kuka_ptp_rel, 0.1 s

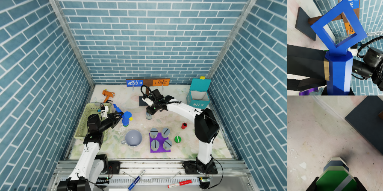R joints 38 112 89 -37 -4 -8, 373 9 118, 34 37 -87, 74 -67 1, 46. L joints 5 47 19 13 49 -67, 273 201 209, 69 -70 -17, -2 -26 97, 23. Camera -128 61 883, 64 -1 -77, 0 -100 1

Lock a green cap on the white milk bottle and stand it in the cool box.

R: PTP_REL {A1 0.00, A2 0.04, A3 -0.55, A4 0.52, A5 0.00, A6 0.00}
R: GRIP(0.0)
L: GRIP(0.0)
